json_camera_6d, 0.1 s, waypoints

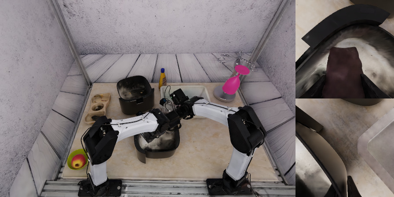R 124 123 922, -35 42 84, 66 -52 54, 11. L 7 179 853, -23 28 93, 73 -59 36, 53. Camera 880, -3 -65 -76
{"right": {"position": [0.124, 0.123, 0.922], "rotation": [-0.662, -0.744, 0.093, 0.662, -0.522, 0.537], "gripper": 0.011}, "left": {"position": [0.007, 0.179, 0.853], "rotation": [-0.648, -0.759, 0.072, 0.727, -0.586, 0.357], "gripper": 0.053}}

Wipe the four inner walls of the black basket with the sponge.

{"right": {"position": [0.125, 0.121, 0.922], "rotation": [-0.662, -0.745, 0.085, 0.661, -0.526, 0.535], "gripper": 0.000}, "left": {"position": [0.006, 0.216, 0.880], "rotation": [-0.632, -0.772, 0.069, 0.733, -0.566, 0.377], "gripper": 0.013}}
